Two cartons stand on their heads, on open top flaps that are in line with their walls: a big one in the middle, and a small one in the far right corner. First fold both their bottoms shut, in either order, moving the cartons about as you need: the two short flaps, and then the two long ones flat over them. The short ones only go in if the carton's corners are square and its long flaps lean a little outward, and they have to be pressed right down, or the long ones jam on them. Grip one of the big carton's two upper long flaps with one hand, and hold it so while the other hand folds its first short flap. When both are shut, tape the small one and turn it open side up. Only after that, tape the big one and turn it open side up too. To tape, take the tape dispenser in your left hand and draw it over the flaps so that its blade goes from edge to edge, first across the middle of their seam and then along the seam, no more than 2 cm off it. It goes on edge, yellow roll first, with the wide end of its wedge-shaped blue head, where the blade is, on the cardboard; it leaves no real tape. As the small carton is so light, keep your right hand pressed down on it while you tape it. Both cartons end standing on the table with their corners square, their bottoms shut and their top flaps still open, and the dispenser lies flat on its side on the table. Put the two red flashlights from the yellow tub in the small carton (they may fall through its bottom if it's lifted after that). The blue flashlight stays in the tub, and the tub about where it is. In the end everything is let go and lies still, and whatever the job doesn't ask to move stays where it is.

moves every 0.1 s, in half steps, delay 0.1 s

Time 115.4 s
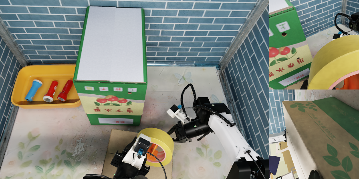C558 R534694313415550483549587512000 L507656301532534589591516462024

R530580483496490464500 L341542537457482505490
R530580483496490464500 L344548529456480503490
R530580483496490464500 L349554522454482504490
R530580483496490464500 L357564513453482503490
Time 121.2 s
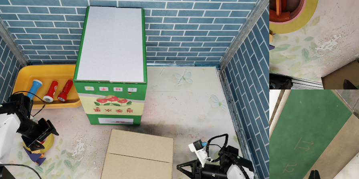C558 R550710290415547522552572547000 L426708313534594495566480572071

R492498496504502507500 L676492486469440435514
R492498496504502507500 L673488491468442433509
R493500495500500506500 L657486488463446434510
R496504495497498503500 L643484487460450437506
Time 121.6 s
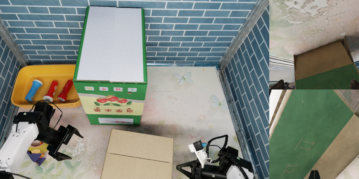C558 R549710290414545523550573547000 L455710307564576492537479591089

R498506494 L616484486462458446500
R498510491493496498500 L598484483466466453500
R499508493493498498500 L571484482473478465500
R499508496495498497500 L550486479481486474500
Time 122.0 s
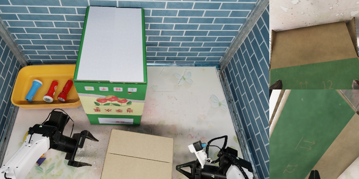C558 R549710290413544522550573547000 L470711302580560492517490598092

R500506494 L529486488489492483500
R500506494 L519488492493496488500
R500506494495498497500 L515488496495498491500
R500506494495498497500 L512490493496500493500
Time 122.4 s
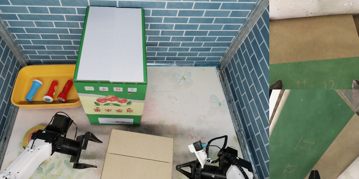C558 R549710290413545523550573547000 L472710302583556493514492599092

R500506494495498497500 L511492491496500493500
R500506494 L509492489496500493500
R499504496 L508494491
R500504497 L505494493
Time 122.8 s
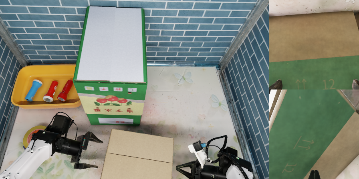C558 R549711290414546522550573546000 L473710301584554493513493599092

L503496497
hold
hold
hold
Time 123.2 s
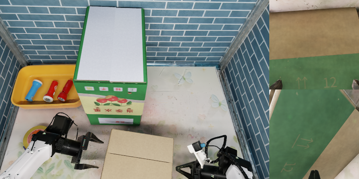C558 R549711289414546521550573546000 L474709301585552493513493599092

hold
R496494508501504504500 L505502506500498503500
R493490516501508504500 L510502512501496504500
R479486515504506507500 L522502508
R468482511508504509500 L531504503
R468484506505502512500 L533498496502502499500
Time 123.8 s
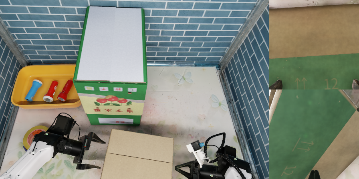C558 R548711290414547521551573545000 L477708300585552491513494599092

R474486506503502513500 L530492496500504494500
R482488507500502513500 L523490499500504494500
R485492507499500511500 L520490496499504493500
R487490503502498509500 L516490494499504493500
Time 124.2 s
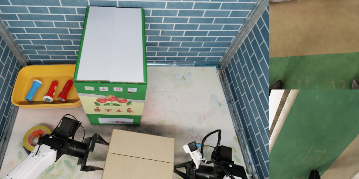C558 R544710289414546522550573546000 L480708299585551490515494599092

R486490502503496510500 L518490493501506492500
R486490499505496509500 L519490492501506492500
R487490497503496510500 L519490492501508492500
R487490497505496509500 L519490492501508492500
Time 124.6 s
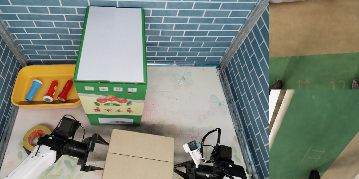C558 R544710290414546522551574544000 L480708299585551491514495599093

R486490496503494510500 L519488492501508492500
R486490496505494509500 L519490492501508492500
R486490496505494509500 L519490492501508492500
R487490497506494510500 L519488492501508492500
R486490496506494510500 L519488492501508492500
R485476492502494512500 L519478489498508491500
R484462487499494514500 L520466486494510492500
R484442487502492514500 L524444491497510490500
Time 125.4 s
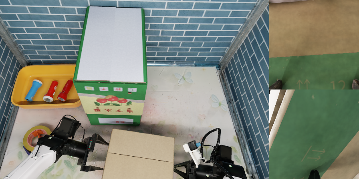C558 R544710290414546522551574544000 L480708299585551491514495599093

R484424484506492516500 L529422497503508487500
R492410491508492516500 L540404513521508482500
R499406493505494519500 L549394524540508479500
R509416498503496516500 L552408519550510476500
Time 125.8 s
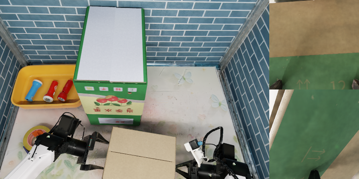C558 R545704289414548520552574544000 L481701299585552492513494599093

R514428498499496514500 L551428512555510475500
R509444498502498514500 L545444504561512473500
R500454500503498513500 L535458502563514473500
R490462498507498512500 L527464504565514472500
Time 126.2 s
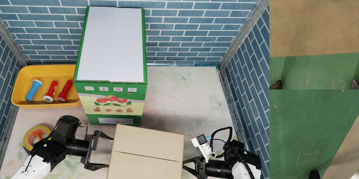C558 R550697291414548519551576540000 L486694300589546501514471595093

R489464499507498512500 L522460505569516471500
R487468500506500513500 L520456502572518468500
R487468500506500513500 L518452500577520467500
R488468502504498515500 L517448499578522466500
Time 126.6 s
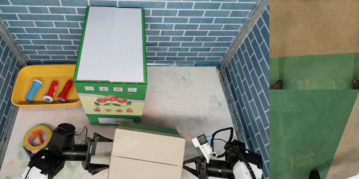C558 R550696290414548519551575542000 L486695299592538510512449585093

R487466503506498513500 L516446494578524466500
R487468503505498512500 L516450494580526467500
R487470503507498512500 L515456496578526469500
R487478503507496512500 L513462494581526472500
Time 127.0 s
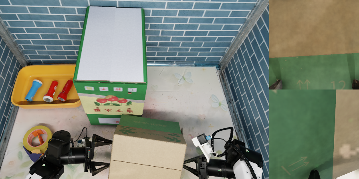C558 R550696291414547518550575543000 L486695299596525514509428568093

R485486504507496512500 L512466493582526473500
R485494504506496510500 L509466489585526473500
R486502502506496510500 L509468489586526475500
R486504499503498513500 L508470488586526478500
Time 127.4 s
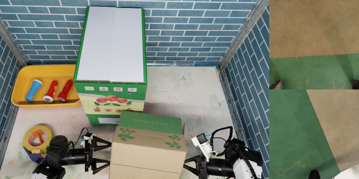C558 R550697291414548517550574544000 L486697299598514512506412548093

R486504499502498514500 L508472488587526479500
R484498500503498513500 L508472488587524482500
R486496502505498512500 L507476489587522482500
R484494500503498513500 L506476492587522485500
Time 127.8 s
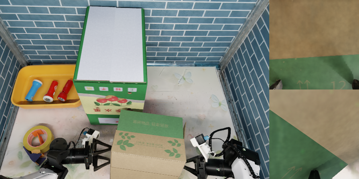C558 R550700291414548516550575544000 L486700299600506506504403524093

R485494497502496514500 L506480495585520486500
R485494497502496514500 L508480501586518488500
R483494499503496513500 L511480509586516488500
R483494499503498513500 L510484515583514490500
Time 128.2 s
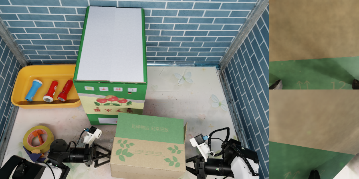C558 R550702292413547515549575545000 L486702298600501497501400493093

R483494496503498513500 L509490514580514493500
R483494496500498513500 L509492508579512494500
R483492496499496514500 L508498506574512495500
R485494497500496513500 L507500505573510497500
